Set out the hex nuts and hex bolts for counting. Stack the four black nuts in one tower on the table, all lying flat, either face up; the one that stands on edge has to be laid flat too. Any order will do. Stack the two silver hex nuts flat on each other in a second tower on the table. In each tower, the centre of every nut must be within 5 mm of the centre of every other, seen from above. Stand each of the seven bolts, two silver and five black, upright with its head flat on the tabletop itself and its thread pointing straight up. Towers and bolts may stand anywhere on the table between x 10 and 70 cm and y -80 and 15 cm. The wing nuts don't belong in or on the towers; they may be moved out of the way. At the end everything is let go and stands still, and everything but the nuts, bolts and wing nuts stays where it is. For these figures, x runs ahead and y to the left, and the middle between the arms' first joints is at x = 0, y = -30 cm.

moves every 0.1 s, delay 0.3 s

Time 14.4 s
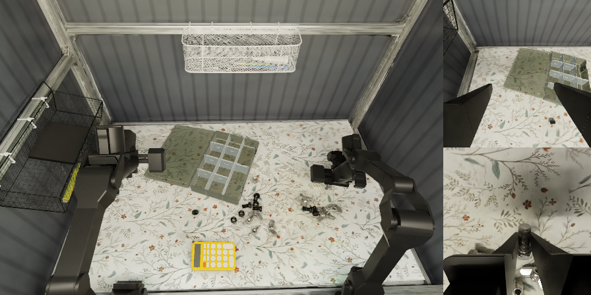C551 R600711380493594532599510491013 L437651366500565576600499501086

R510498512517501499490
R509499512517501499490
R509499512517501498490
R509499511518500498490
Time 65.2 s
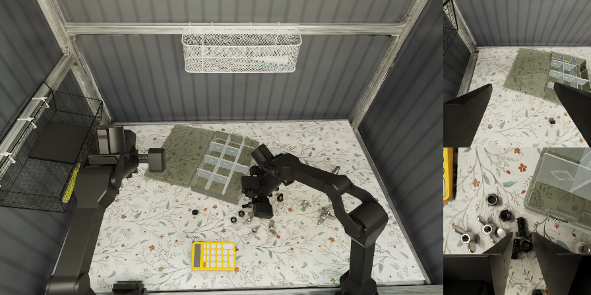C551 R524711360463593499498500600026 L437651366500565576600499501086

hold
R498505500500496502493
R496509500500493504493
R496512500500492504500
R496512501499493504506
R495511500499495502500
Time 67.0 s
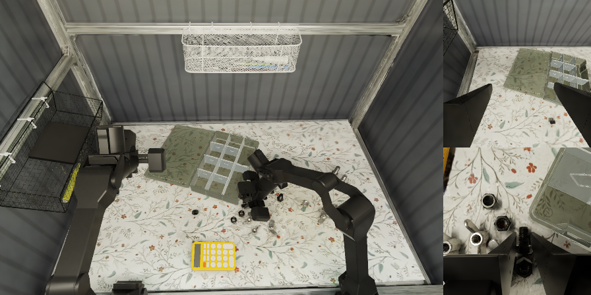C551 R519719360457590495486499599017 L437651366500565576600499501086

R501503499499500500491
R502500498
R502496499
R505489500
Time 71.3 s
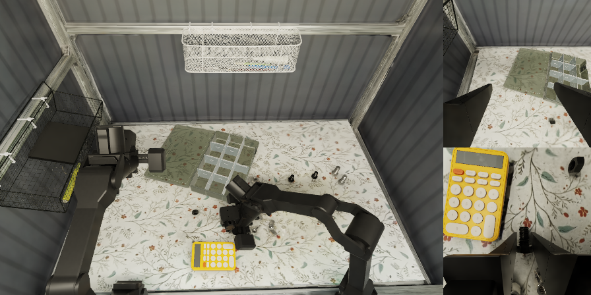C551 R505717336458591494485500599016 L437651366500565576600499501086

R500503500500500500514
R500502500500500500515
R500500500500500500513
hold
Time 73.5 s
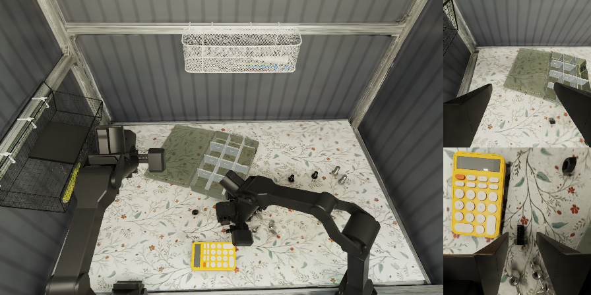C551 R505712337470595494489503599038 L437651366500565576600499501086

R497502499503500480500
R498501498503499480500
R499499498504499482500
R501499497504498484500
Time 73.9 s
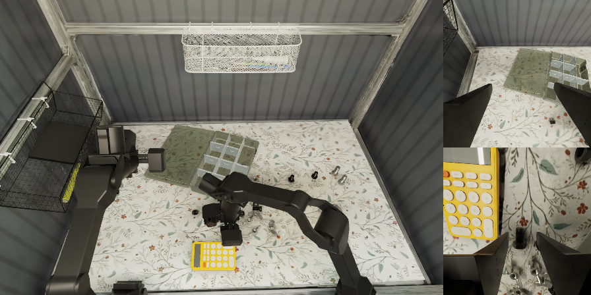C551 R502714338496600495491505599038 L437651366500565576600499501086

R500499498504499486500
R501498499503499489500
R501498500502499494500
hold
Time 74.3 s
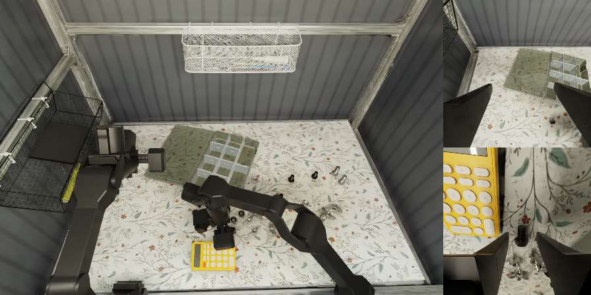C551 R502714337519598500489502599038 L437651366500565576600499501086

hold
hold
hold
hold
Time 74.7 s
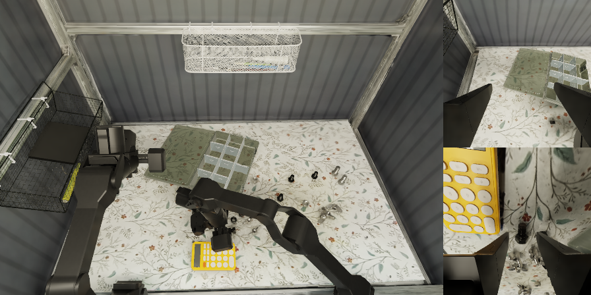C551 R502714336527596502489501599038 L437651366500565576600499501086

hold
R500504500500495499485
R501509500501489497485
R503512499501491497494
R504512500500497499508
R503506501
R502505501
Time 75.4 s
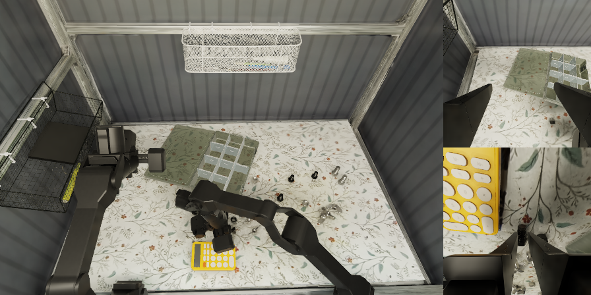C551 R502716336529596505480501598020 L437651366500565576600499501086

R502506500
R502506500
R501505500
R501503500
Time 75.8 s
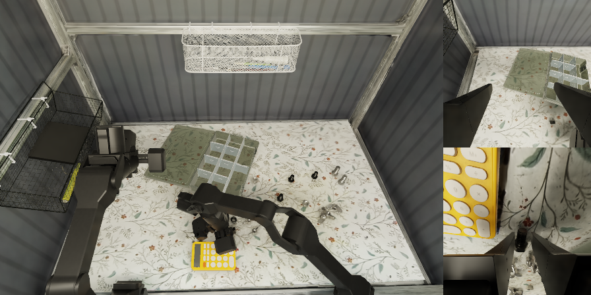C551 R504719337529595505479501598022 L437651366500565576600499501086

R501502500
R500500500500500500484
R500501500500500500484
R500500499500500500494
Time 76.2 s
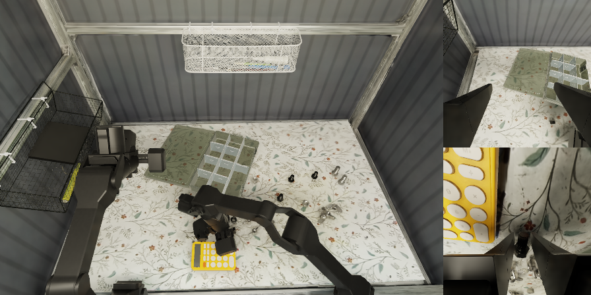C551 R504721337529596506479500598022 L437651366500565576600499501086

hold
hold
hold
R500499500
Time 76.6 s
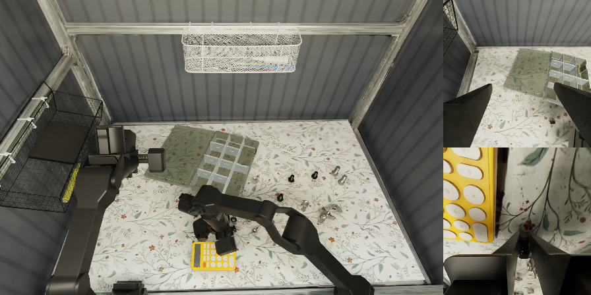C551 R504721337529596506479500598011 L437651366500565576600499501086

R499496500
R498492500
R498488500
R498483500
R497480500
R498487500
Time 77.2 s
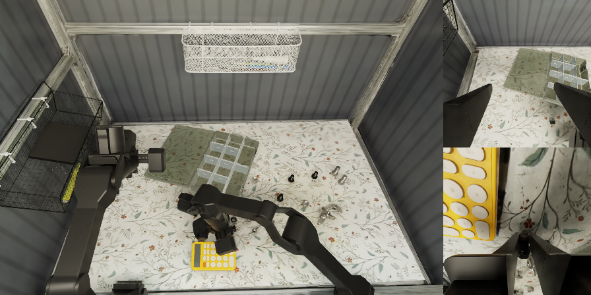C551 R504719337529595506479501598011 L437651366500565576600499501086

R499495500
hold
hold
hold
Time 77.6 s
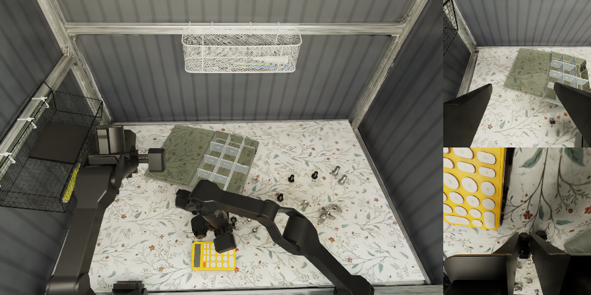C551 R503713336530595505479501598011 L437651366500565576600499501086

hold
R487490500503500504490
R473481500506500507490
R474482499507501510490
R483489499506502510490
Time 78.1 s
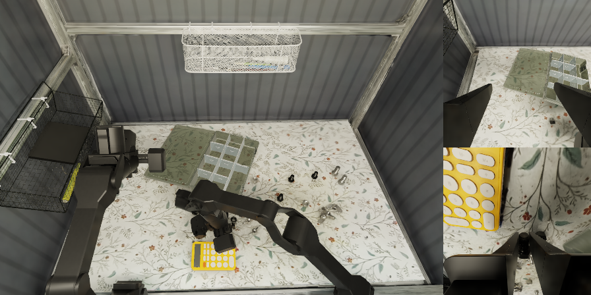C551 R502713337528596506479500598011 L437651366500565576600499501086

R486493500506502510490
R485493500506503510490
R485494500506503510490
R485496500506503510490
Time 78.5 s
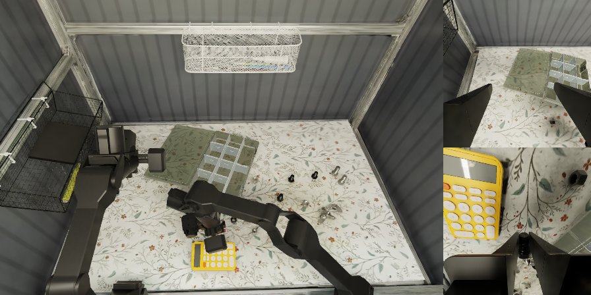C551 R494708336517598514481490598011 L437651366500565576600499501086

R485497501506503510490
R485498500505502510490
R485498500505503510490
R485498500505503510490
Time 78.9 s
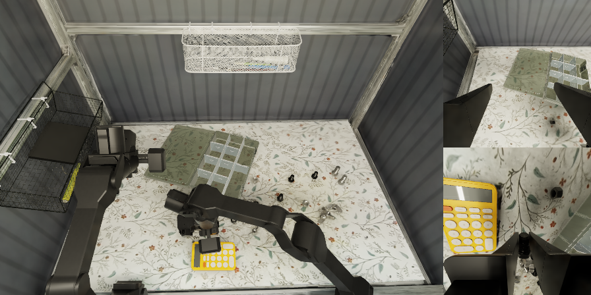C551 R488706336505598521488479597011 L437651366500565576600499501086

R484499500505503511490
R485499500504503511490
R485500500504503511490
R484500500504503511490
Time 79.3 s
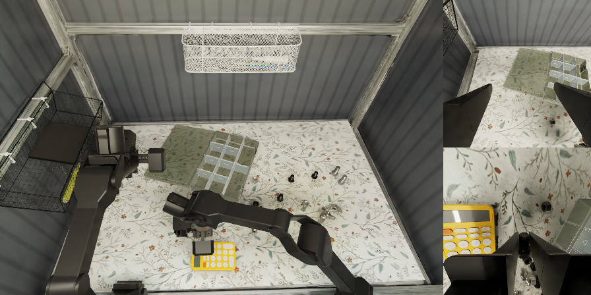C551 R482705336492596528495471596011 L437651366500565576600499501086

R484500499504503511490
R485500500503503511490
R484501500503503511490
R485500500503503511490
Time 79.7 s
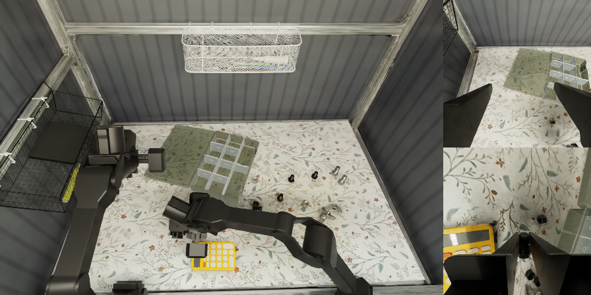C551 R476706336479592534504466594011 L437651366500565576600499501086

R484500499503503511490
R484500500503503511490
R485500499503502511490
R486500500502503511490
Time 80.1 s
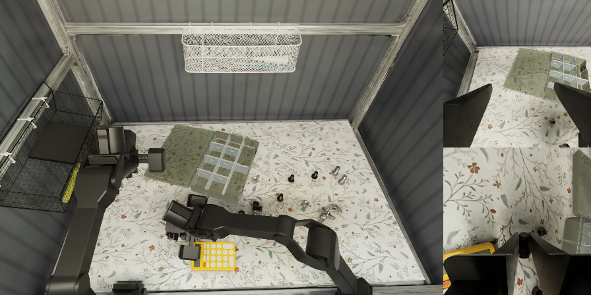C551 R470706336468586539513463592011 L437651366500565576600499501086

R485501500502503511490
R485501500502503512490
R485501499502503512490
R485501499501502511490
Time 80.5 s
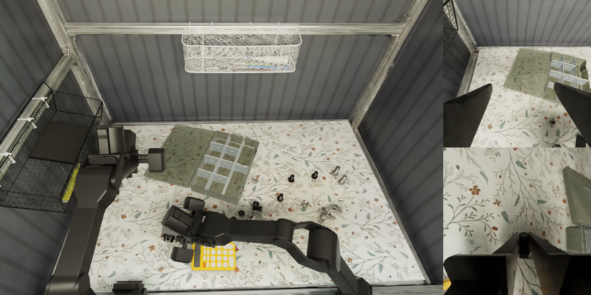C551 R464706336457579544522462590011 L437651366500565576600499501086

R485500500501502511490
R485500501501503511490
R485500499501503512490
R485500499501503512490
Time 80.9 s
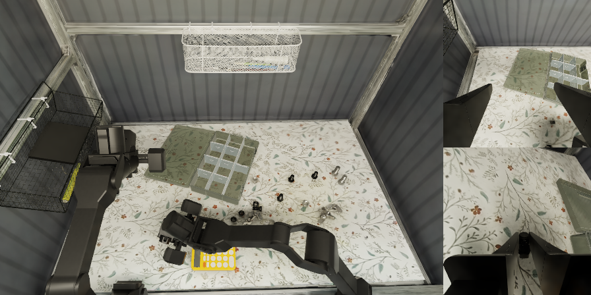C551 R458707336446570547531465588011 L437651366500565576600499501086

R485500500501502512490
R486501500500502511490
R486501499500502511490
R485500499500502511490
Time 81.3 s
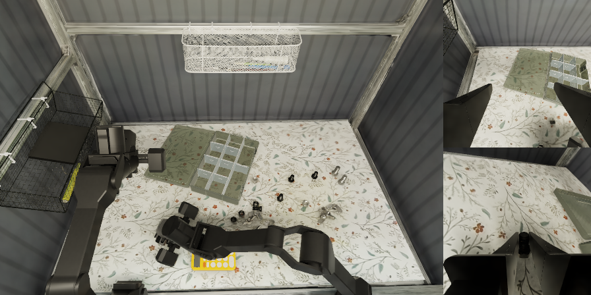C551 R452707336438560551540469586011 L437651366500565576600499501086

R485501499500502512490
R485500499500502512490
R486501500500502512490
R485502499499501512490
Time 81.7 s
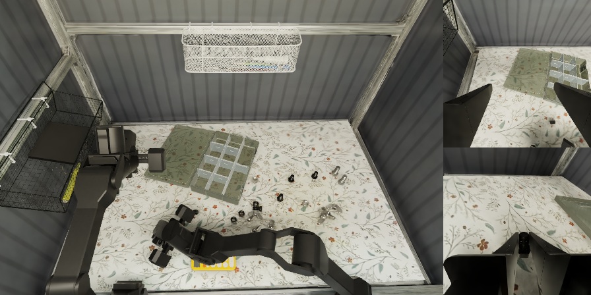C551 R446708336431550552547476585011 L437651366500565576600499501086

R486502498499501512490
R487503499499502511490
R490505499500502511490
R494506500500502512490
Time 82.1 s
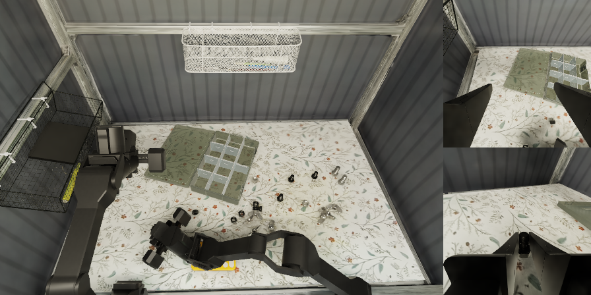C551 R441709336425538554553485584011 L437651366500565576600499501086

R498507500499501512490
R499506500499502512490
R500507499499501507490
R500505500
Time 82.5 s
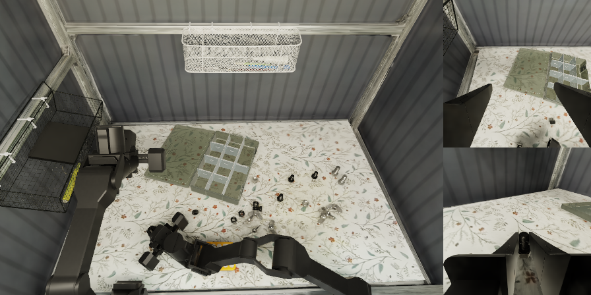C551 R437711336421526556556494582011 L437651366500565576600499501086

R500504500
R500502501
R500501500500500500517
R500500500500500500517
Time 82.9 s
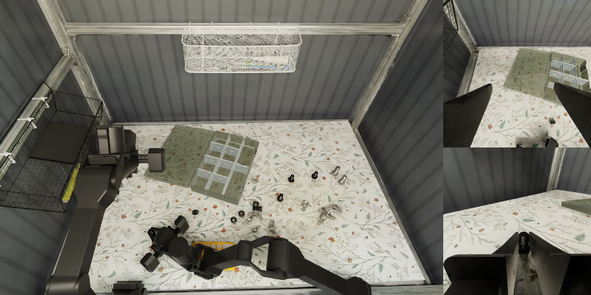C551 R437714336420520557558499581011 L437651366500565576600499501086

R500499499500500500516
R500498500
R502495498
R505489496
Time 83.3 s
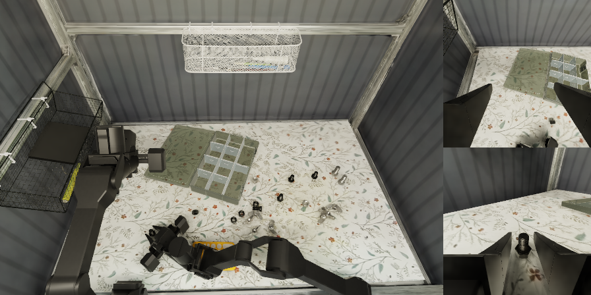C551 R437714336420520557558500581029 L437651366500565576600499501086

R509483493
R511478492
R521475499501499492512
R531474506501497483512
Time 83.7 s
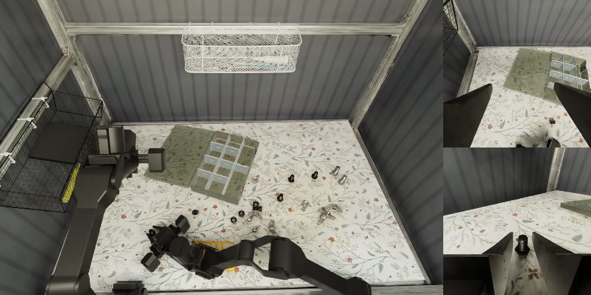C551 R439711335420520557558500582026 L437651366500565576600499501086

R536476510500496479505
R535476509500496480500
R535474509499496481500
R535475509498496481500
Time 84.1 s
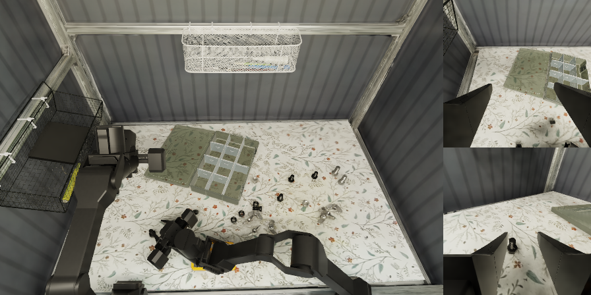C551 R448701335422531555555492583039 L437651366500565576600499501086

R535474509497496481500
R535475508496496481500
R535474508495496482500
R536473508495496483500
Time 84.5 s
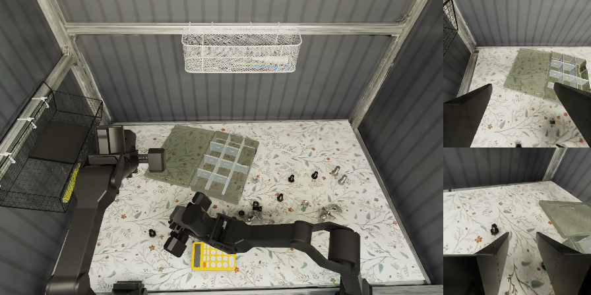C551 R462691339431552550547480586037 L437651366500565576600499501086

R522484505497498490500
R507495501499499497500
hold
hold
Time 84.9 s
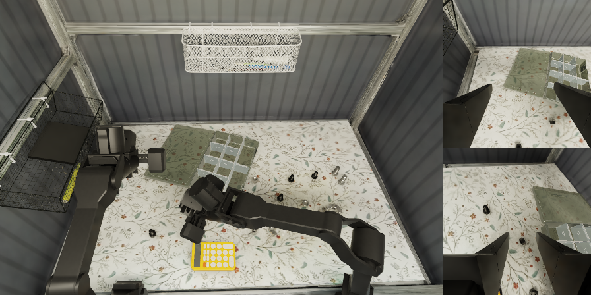C551 R475681342443570543537476590037 L437651366500565576600499501086

hold
hold
R509508505498500496500
R532526517494500487500
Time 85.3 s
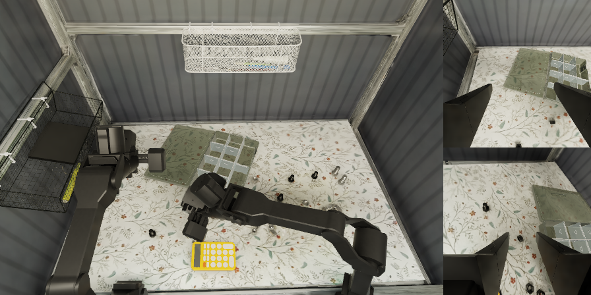C551 R476680342443571542536476590037 L437651366500565576600499501086

R562545528487501478500
R584555527479500473500
R590550517475501476500
R578535505476501482500
R551520498483501490500
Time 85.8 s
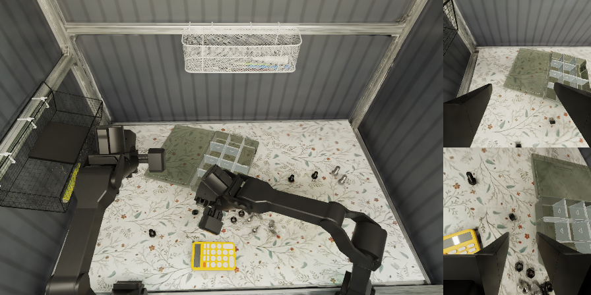C551 R493692350460586532533480592037 L437651366500565576600499501086

R521507498492500496500
R504501500
hold
hold
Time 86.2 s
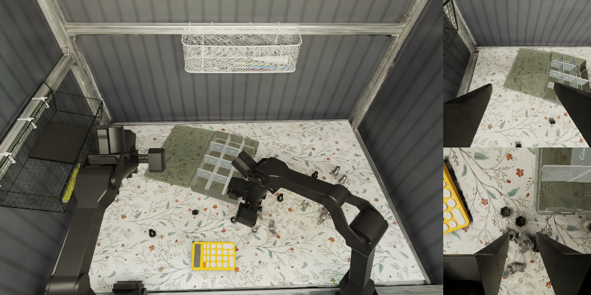C551 R519704352480598507532500595037 L437651366500565576600499501086

hold
R498504500501500501493
R496508500501500501493
R497511500
R498511501500501500505
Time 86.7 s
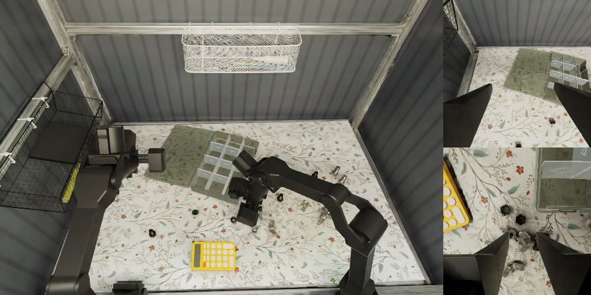C551 R520705352480598506532501595035 L437651366500565576600499501086

R498512501
R498512501
R498511501
R499511501
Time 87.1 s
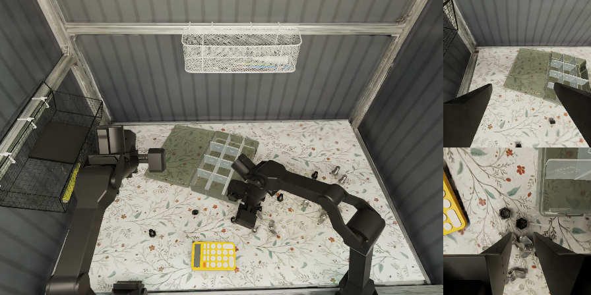C551 R518709352479598507532500595029 L437651366500565576600499501086

R498511501
R499512501
R498512501
R498512500
